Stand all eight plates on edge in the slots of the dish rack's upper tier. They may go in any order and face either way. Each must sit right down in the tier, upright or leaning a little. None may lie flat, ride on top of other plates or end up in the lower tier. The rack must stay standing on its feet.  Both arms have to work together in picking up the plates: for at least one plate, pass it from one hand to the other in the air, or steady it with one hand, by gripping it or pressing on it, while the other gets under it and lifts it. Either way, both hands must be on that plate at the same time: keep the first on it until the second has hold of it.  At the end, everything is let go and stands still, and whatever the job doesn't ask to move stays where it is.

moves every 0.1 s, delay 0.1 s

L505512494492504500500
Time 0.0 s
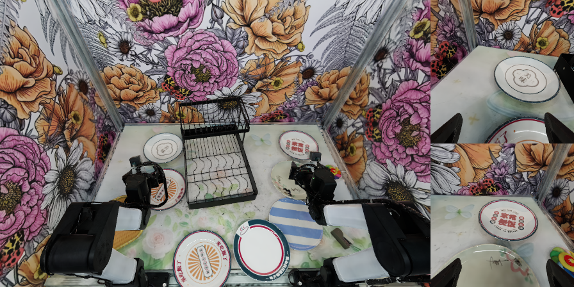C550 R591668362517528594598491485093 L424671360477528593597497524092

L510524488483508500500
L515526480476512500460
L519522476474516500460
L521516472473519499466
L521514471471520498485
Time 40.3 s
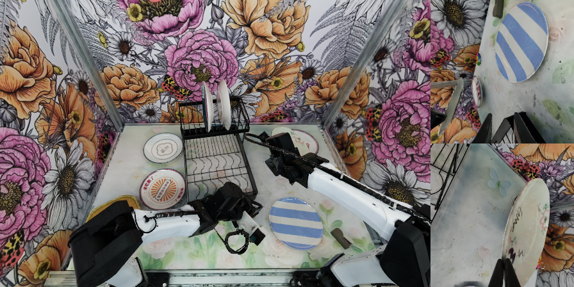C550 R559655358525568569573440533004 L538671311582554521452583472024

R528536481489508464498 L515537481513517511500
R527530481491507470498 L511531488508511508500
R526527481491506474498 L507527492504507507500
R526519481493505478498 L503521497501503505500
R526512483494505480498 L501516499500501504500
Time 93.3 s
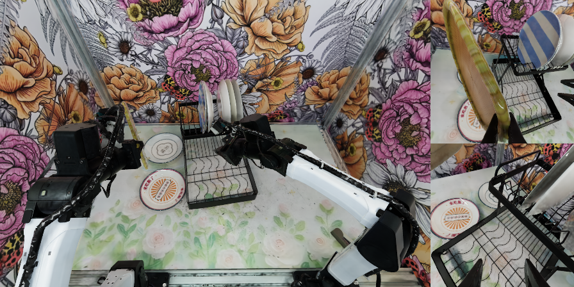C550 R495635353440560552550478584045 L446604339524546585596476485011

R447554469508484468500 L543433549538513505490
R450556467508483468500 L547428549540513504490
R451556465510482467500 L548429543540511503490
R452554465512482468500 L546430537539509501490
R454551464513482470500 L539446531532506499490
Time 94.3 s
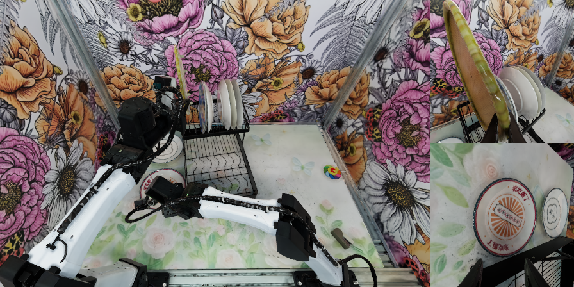C550 R451670324459578548487443581045 L476594367546506589589496454011

R491531492506495488500 L504511510506499500490
R498528496504497489500 L503504507506499499490
R502520499502498491500 L501492503508500499490
R502514501501499493500 L500485501508500499490
R503511500501499494500 L500483500508500499490
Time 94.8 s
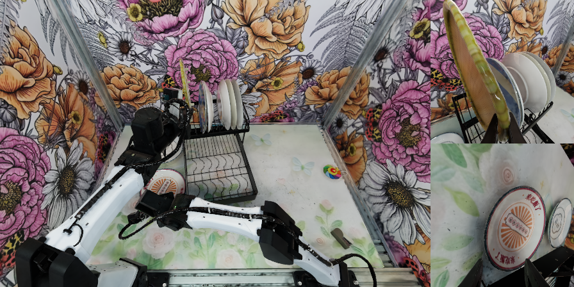C550 R448676322462578550480441578045 L477602370545508589589496455011

R504511499501499494500 L500484499507500499490
R505512499501499494500 L500485499507500499490
R504512499501499494500 L500486499507500499490
R504512499500499494500 L500488499506500499490
R503511498500499495500 L500492499504500499490
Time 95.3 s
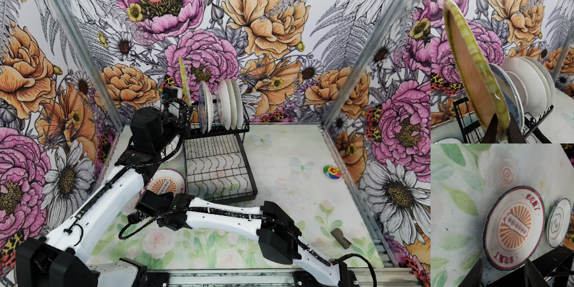C550 R448677322463578550479440577045 L477600370545504589589498455011

R502505498 L500496499
R501499498
R499497499
R499497500
R499497500
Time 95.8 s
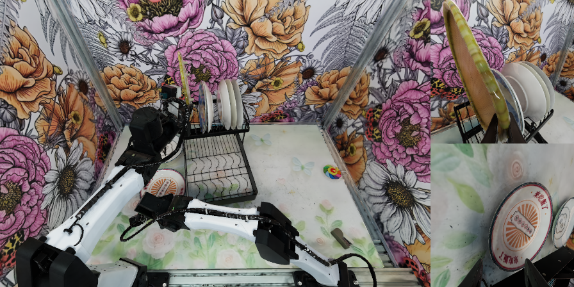C550 R449680321466580550475442577045 L477599371545501589589498455011

R499497500
R499497500
R499497500
R499497500
R499497500
R499497500
R499501501
R500505501
R500513502500500502500
R501522503
R503528505500500502500
R501526508501500503500
R498522511501500504500
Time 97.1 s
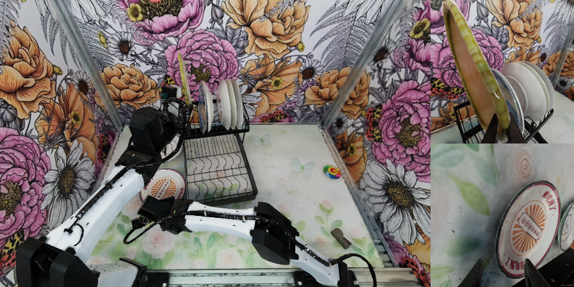C550 R450687321466580550475441577045 L477599371545501589589498455011

R496518513501500504500
R496516516
R499520518
R501522519
R500518519
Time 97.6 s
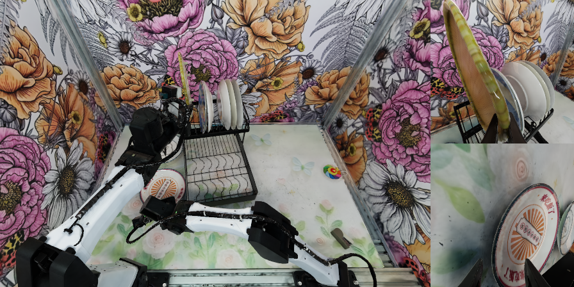C550 R448690325463577552478439576045 L477599371545502589589498455011

R497511516
R497507512
R499508507498499500460
R501511505497499499460
R502509506498500499475
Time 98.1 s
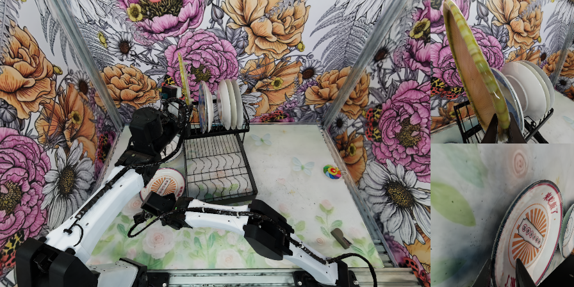C550 R447691328463577552478439576005 L477599370545502589589498455011

R501507506498500500495
R501507506
R501507505
R503494506505501500496
R506482506512501500496
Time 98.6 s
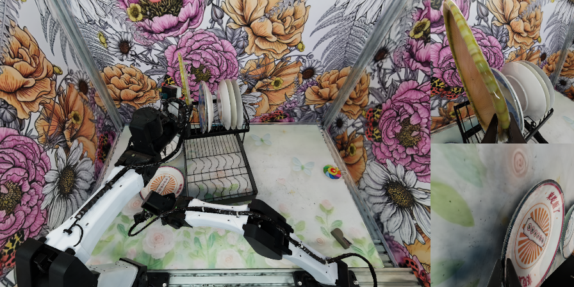C550 R447690329463577551478439576005 L477599370545502589589498455011

R498464505516501501496
R490444504518501503496
R484430503517502505496
R479422502517502508497
R479432499515501509497
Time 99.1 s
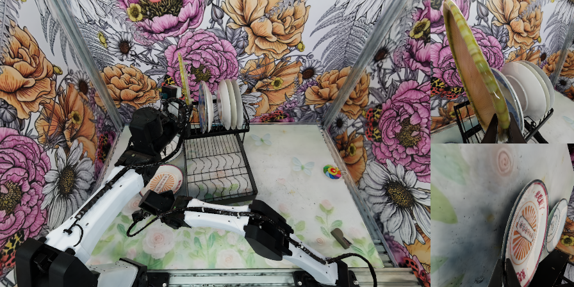C550 R444681331462571560477431568004 L477599370545502589589498455011

R482444501514502508497
R490461503511503506497
R495470505509504505497
R498473505508504505497
R497472505508504506497
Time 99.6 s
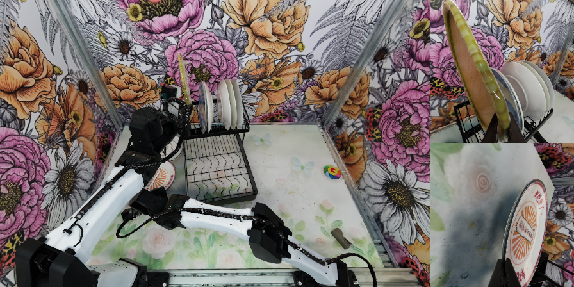C550 R441675330460568562476427564004 L477599370545502589589498455011

R495470505509504506497
R495470505509504507497
R495471505508504507497
R494472504506503507497
R495476503505502507497
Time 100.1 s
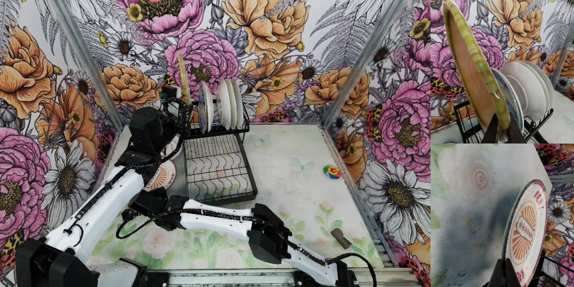C550 R441673330461565565478425562004 L477599370545502589589498455011

R496479503503501506497
R497484502502501504497
R500487500
R500489499
R501491499
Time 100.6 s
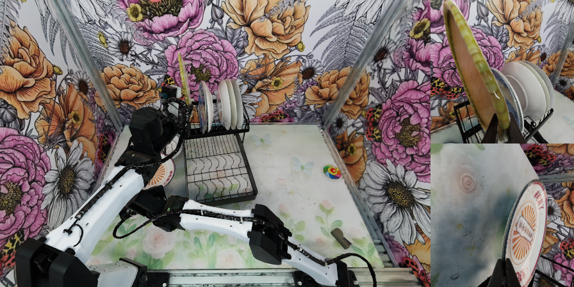C550 R439670331460561569482421559004 L477599370545502589589498455011

R501492499
R501493499
R501494499
R501498499
R501501499
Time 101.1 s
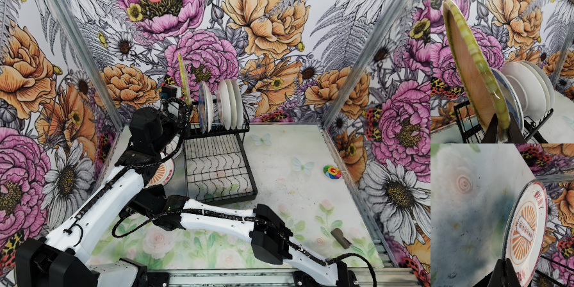C550 R439667331459560569483421559004 L477599370545502589589498455011

R501504499
R501505499
R500504499
R499503499
R499503499
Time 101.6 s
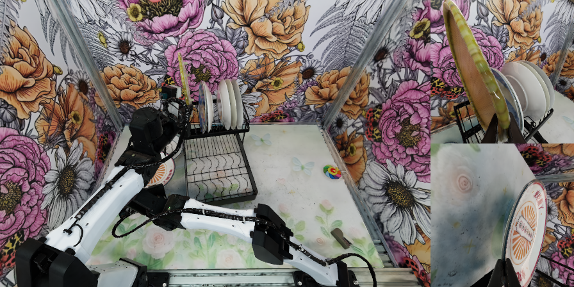C550 R440667331459560569483421559004 L477599370545502589589498455011

R499503499
R499504499
R499504499
R498497494502494500497
R496490488504489499497
R504487479506483499497
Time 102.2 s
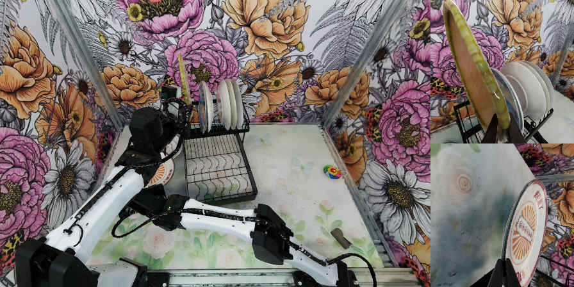C550 R440667330459560568480421558004 L477599370545502589589498455011

R510483473507479499497
R522480471508478502497
R527476473508478505497
R537475478508480509497
R543475481508481511497
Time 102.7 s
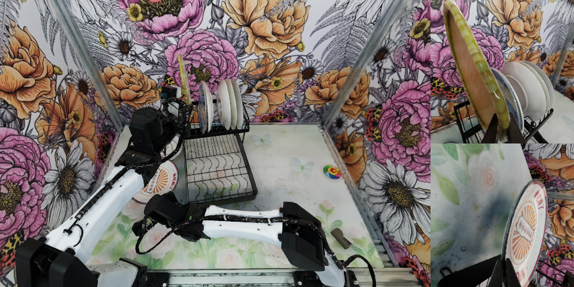C550 R452664320448560561465420549004 L477599370545502589589498455011

R553475485507484515497
R559474488506486517497
R568476496503491521497 L500503501503500499490
R572476500501494523497 L501507502507500498490
R574481502496498526497 L501520503506500499490
